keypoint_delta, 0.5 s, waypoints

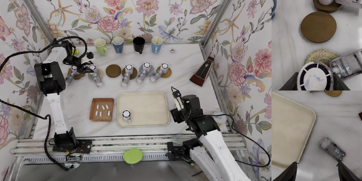R 229 756 326, -7 79 61, 91 -20 36, 69. L -290 814 645, 67 73 15, 16 5 -99, 53. Camera 878, 0 87 50, 100 0 0

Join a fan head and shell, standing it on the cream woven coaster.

R507483521530501523554519449 L503514495510481530526487450
